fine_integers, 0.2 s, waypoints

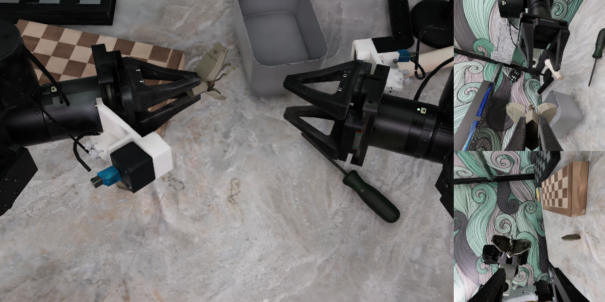R 327 -89 208, 39 90 -17, -14 -12 -98, 50. L 327 30 233, 27 -96 -10, -32 1 -95, 14. Camera 56 2 630, 44 -3 -90, -2 -100 2
32739,-8921,20791,-16918,4256,-2399,4990,32718,3048,23286,6624,-22158,20934,1396

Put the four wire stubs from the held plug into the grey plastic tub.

33901,-5340,23003,-15950,5441,-347,1800,32716,3049,23296,6602,-22179,20935,0
